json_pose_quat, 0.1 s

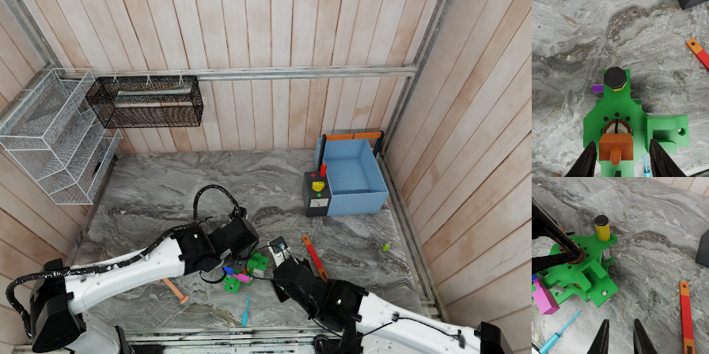R 185 -116 160, 69 38 -62, 49 -87 1, 23. L 234 -2 161, 47 -16 -87, -32 -95 0, 47. Camera -115 -96 903, 63 1 -78, -2 -100 -3
{"right": {"position": [0.185, -0.116, 0.160], "rotation": [0.105, -0.870, -0.232, -0.422], "gripper": 0.023}, "left": {"position": [0.234, -0.002, 0.161], "rotation": [0.042, 0.953, -0.158, 0.254], "gripper": 0.047}}

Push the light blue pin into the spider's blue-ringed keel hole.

{"right": {"position": [0.184, -0.109, 0.153], "rotation": [0.121, -0.872, -0.278, -0.384]}, "left": {"position": [0.230, 0.004, 0.175], "rotation": [0.042, 0.953, -0.153, 0.259], "gripper": 0.048}}
